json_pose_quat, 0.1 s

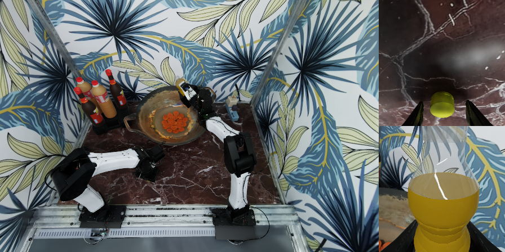R 559 -47 296, 83 56 -2, 52 -74 44, 58. L 173 117 21, -1 0 -100, -27 -96 0, 53. Camera -128 -67 902, 59 -2 -81, 2 -100 4
{"right": {"position": [0.559, -0.047, 0.296], "rotation": [0.051, -0.619, -0.359, -0.697], "gripper": 0.058}, "left": {"position": [0.173, 0.117, 0.021], "rotation": [0.002, 0.990, -0.138, -0.004], "gripper": 0.053}}

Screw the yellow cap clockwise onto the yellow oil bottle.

{"right": {"position": [0.563, -0.056, 0.291], "rotation": [-0.040, -0.561, -0.442, -0.698], "gripper": 0.017}, "left": {"position": [0.173, 0.119, 0.014], "rotation": [-0.002, 0.990, -0.138, -0.002], "gripper": 0.052}}
